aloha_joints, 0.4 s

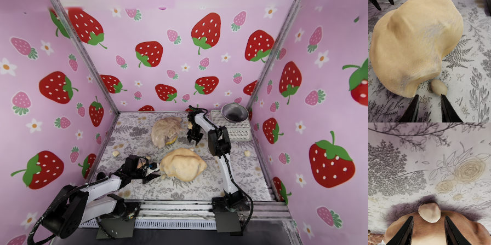R joints 20 136 118 -82 -14 47, 381 -131 55, -24 14 -96, -48 -87 -1, 43. L joints -23 67 14 5 38 39, 179 105 55, 20 -79 -58, -98 -22 -4, 29. Camera -133 -60 899, 64 -1 -77, -4 -100 -2
[-0.400, 1.173, 0.237, 0.083, 0.667, 0.686, 0.32, 0.351, 2.377, 2.054, -1.436, -0.237, 0.827, 0.46]

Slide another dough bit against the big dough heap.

[-0.179, 1.388, 0.609, -0.606, 0.690, 1.298, 0.32, 0.327, 2.103, 1.644, -1.311, -0.162, 0.605, 0.47]
